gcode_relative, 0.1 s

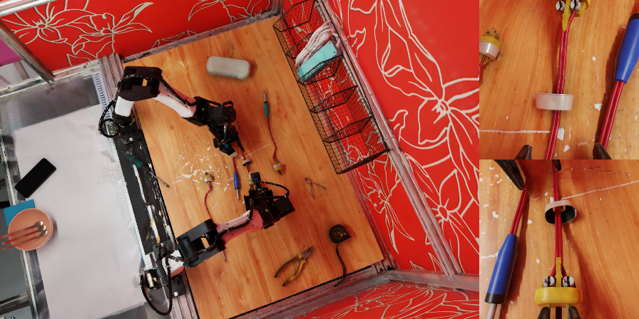R 387 -130 54, 6 73 -68, 99 -10 -2, 14. L 375 25 33, 33 -71 -62, -94 -18 -30, 43. Camera 246 -350 1400, 9 24 -97, 94 -33 1

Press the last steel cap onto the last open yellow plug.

T1 G91 G1 X0.0 Y0.0 Z0.0 A0.0 B0.0 C0.0 S7.4
T2 G91 G1 X0.0 Y0.0 Z0.0 A-0.1 B-0.1 C-0.1 S44.0
